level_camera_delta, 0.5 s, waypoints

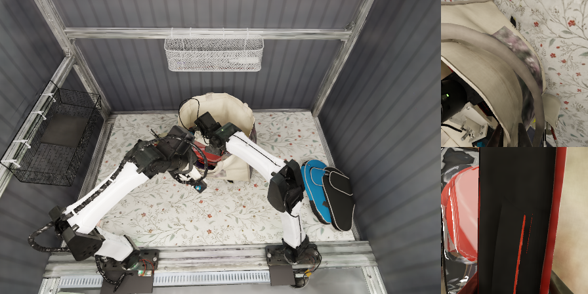R -11 783 573, -4 82 57, 28 -54 80, 52. L -94 693 416, 29 84 46, -72 51 -47, 12. Camera 970, 1 82 57, 100 -1 0

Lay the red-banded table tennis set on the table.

R503481510506501503499 L500500500500500500488
